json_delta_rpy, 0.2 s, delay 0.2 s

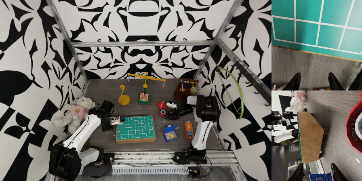R 266 -179 84, -19 94 -29, 12 -28 -95, 43. L 191 241 109, 11 -7 -99, -98 -18 -10, 45. Camera -123 63 903, 62 -1 -78, -1 -100 0

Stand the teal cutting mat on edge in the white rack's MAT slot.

{"right": {"position": {"x": -1.0, "y": 3.6, "z": 0.4}, "rotation": {"roll": -0.1, "pitch": 0.0, "yaw": -0.2}, "grip": 0.48}, "left": {"position": {"x": 0.3, "y": -5.1, "z": 1.0}, "rotation": {"roll": 0.3, "pitch": 0.4, "yaw": -0.8}, "grip": 0.49}}
